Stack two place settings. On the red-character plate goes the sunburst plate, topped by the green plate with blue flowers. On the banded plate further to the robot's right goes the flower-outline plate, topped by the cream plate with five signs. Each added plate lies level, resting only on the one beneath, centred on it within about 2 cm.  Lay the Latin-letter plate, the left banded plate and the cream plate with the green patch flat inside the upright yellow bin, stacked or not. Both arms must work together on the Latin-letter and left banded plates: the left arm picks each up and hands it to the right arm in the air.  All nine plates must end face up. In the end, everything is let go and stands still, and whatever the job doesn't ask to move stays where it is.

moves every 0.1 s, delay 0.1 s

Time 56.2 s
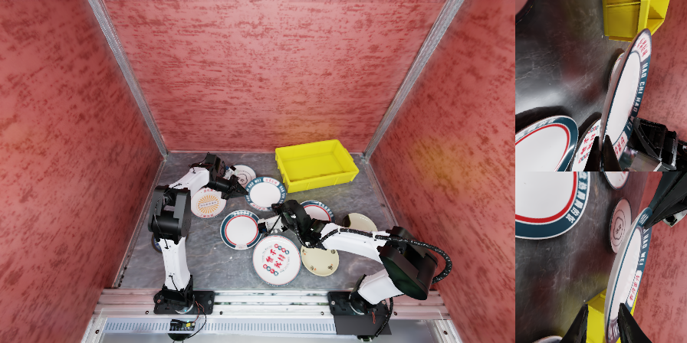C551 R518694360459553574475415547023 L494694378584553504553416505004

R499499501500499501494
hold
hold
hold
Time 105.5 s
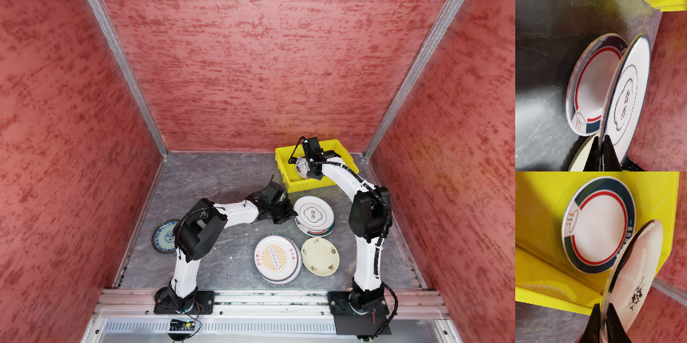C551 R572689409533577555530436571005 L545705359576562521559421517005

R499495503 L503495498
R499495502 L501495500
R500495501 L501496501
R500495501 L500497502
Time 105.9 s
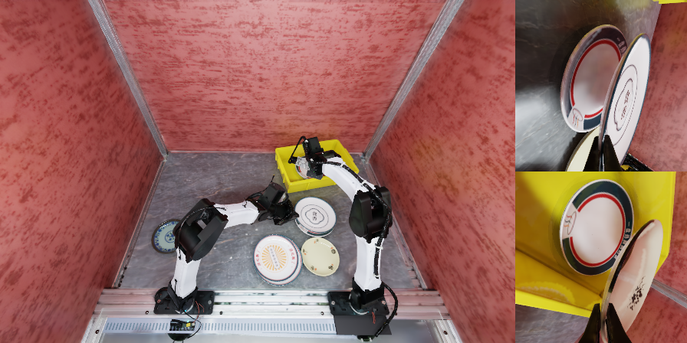C551 R572689410532576556529436571005 L546704358577560519558420516005

R500495501 L500497502
R500496501 L500497502
R500496501 L500497502
R500498500 L500497501
R500498500 L500497501
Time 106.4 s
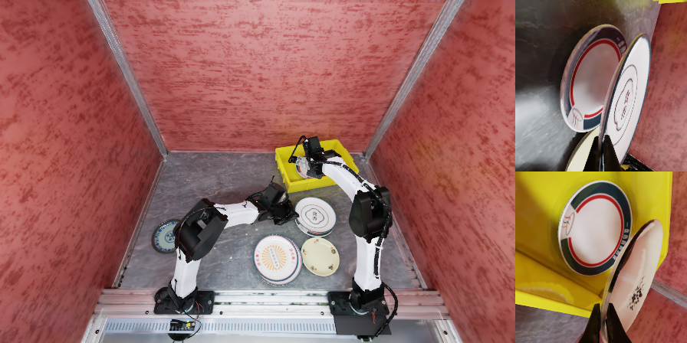C551 R572688410532576556529435570005 L546704358578560518558420516005

L500497501
L500497501
L500497501
L501497501
R498509499497502503496 L503500507504502500496
R495518499494504506495 L506502512508504500496
R492530506491506510495 L508510515509504501496
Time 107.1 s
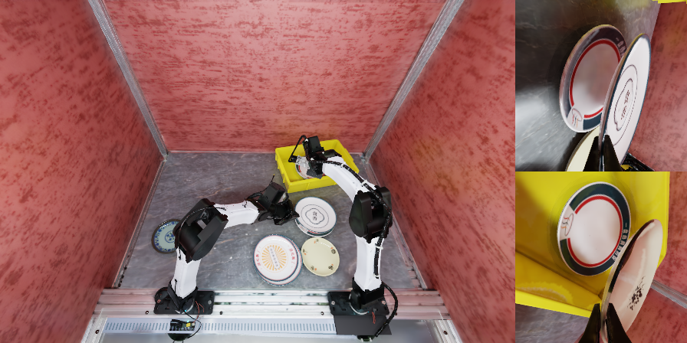C551 R572688411531576557530435570005 L547704358578560519558420514005

R491545512488508511496 L508521515507504501496
R492551514488508510495 L503532510503502502496
R493549512489507508496 L500536506500500503496
R495539509492504505496 L498531504
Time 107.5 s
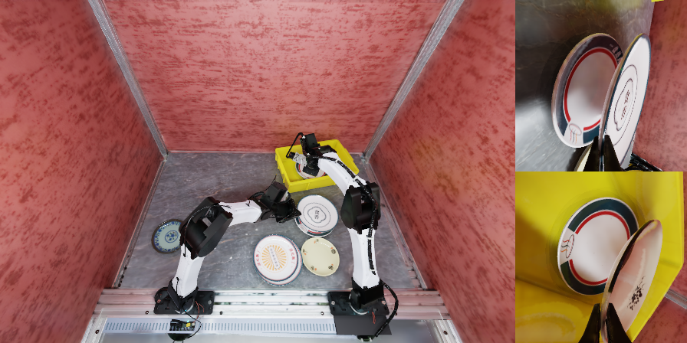C551 R569696417527582550541443571005 L549707361579559519559419507005

R496529510496503503496 L498529503
R498524508497502502495 L496525502499500502496
R499524507497502501496 L495523500498500503496
R500522502496501501495 L494520499498500503496
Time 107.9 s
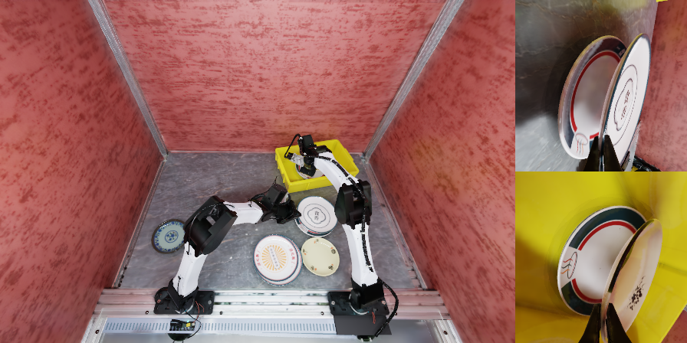C551 R568702421525584548544446572005 L550710362579558520558419506005

R500520496495501501496 L494519499498499503496
R500516494495501501495 L494518499498499503496
R500514494496501500495 L494518499498499503496
R500514495496501500495 L494517499498499503496
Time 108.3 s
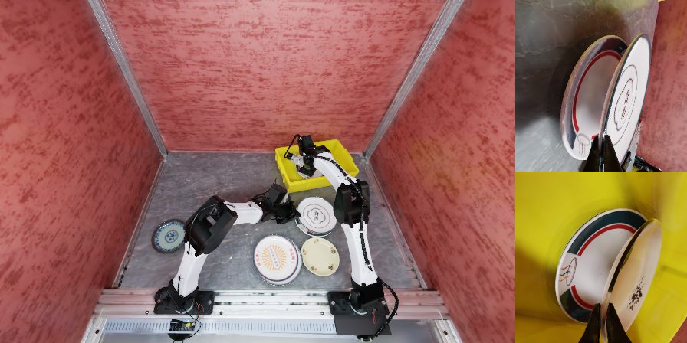C551 R567704422525584548544446572005 L550711362579558520559419506005

R500514495496501500496 L495514500498499502496
R500516493494501501514 L494513498497499509514
R499519491492501501506 L492512496495499516510
R499519491492501502507 L493508496495499520507
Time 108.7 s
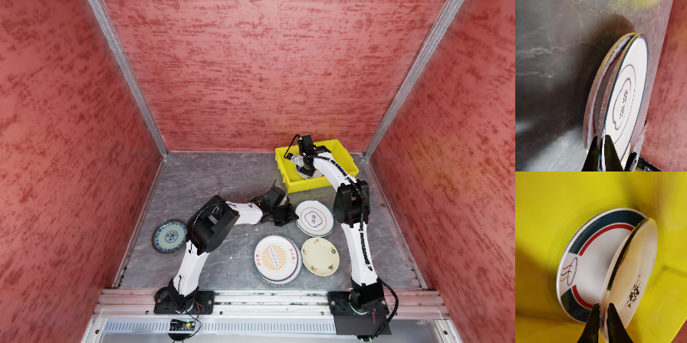C551 R567704422525585547545447572010 L548716362576562518562422508011

R500519491492500502500 L493506496495499522500
R501517491493501501506 L495505495495499521500
R501515492493501501500 L497504493495500520500
R501509490494501500500 L498504493496500514500
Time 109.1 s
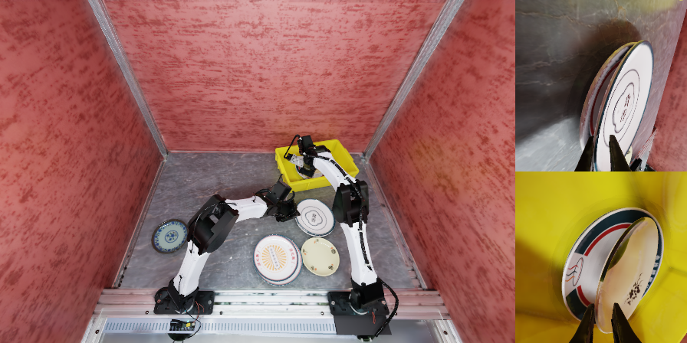C551 R567706421524586544546450574016 L549713364567571519571430509015

R500504487494501499500 L497505492497500510500
R501497484493501499500 L494508491497500508500
R500488483493500499500 L495508492497500507500
R500474481494500500500 L496507493497500506500
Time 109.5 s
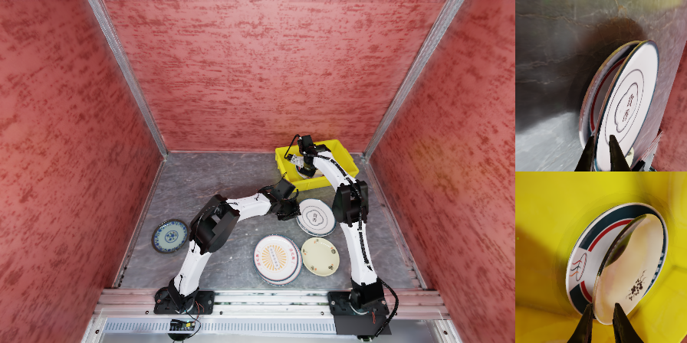C551 R567704420524588542546452574017 L549713364564575518575434509015

R501468478494500501500 L497506493497499505500
R501475477493499501500 L497505494498499505500
R506475469492500503500 L494500494498499506500
R511473462490500504500 L491495495498499507500
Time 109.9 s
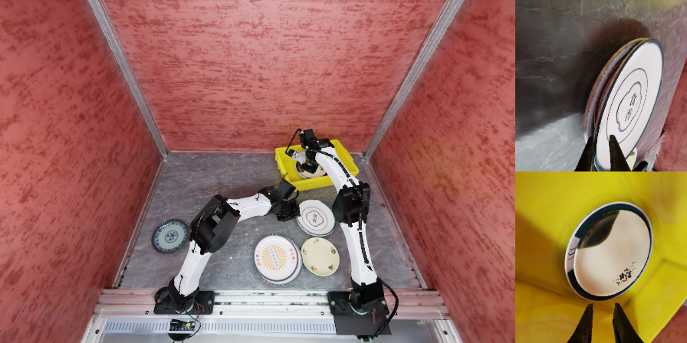C551 R567696418523588541546453575017 L548714363561577517577437510014

R513473462491500504500 L491492497498499506500
R520480458489501506505 L484487499500499506506
R523493454485502508505 L477483500502499507506
R521503457485502507500 L476481500503499506500
